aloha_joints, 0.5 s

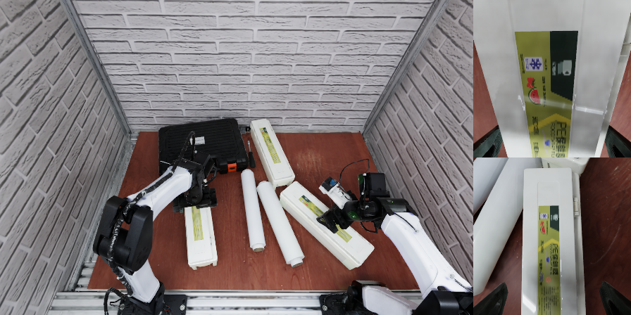R joints -2 65 47 -47 -21 -38, 261 -254 134, 40 35 -85, 65 -76 0, 96. L joints -21 98 72 -61 -3 -33, 299 196 86, 7 4 -100, 19 -98 -3, 95. Camera -111 63 885, 62 -1 -78, 0 -100 1
[-0.370, 1.717, 1.265, -1.062, -0.061, -0.573, 0.98, -0.031, 1.128, 0.822, -0.825, -0.371, -0.663, 0.99]

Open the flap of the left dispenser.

[-0.369, 1.699, 1.338, -1.142, -0.055, -0.571, 0.97, -0.031, 1.128, 0.822, -0.825, -0.371, -0.663, 1.00]
